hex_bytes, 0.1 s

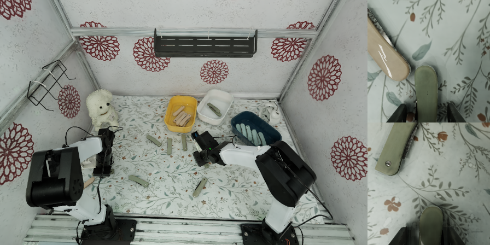R 72 778 422, -24 87 42, 87 0 49, 44. L -384 778 343, -34 94 -5, -14 0 99, 43. Camera 792, -1 77 63, 100 1 0

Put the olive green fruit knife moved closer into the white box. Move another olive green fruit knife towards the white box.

7FD7F97FC80080080098D8008008007F78067FC98B
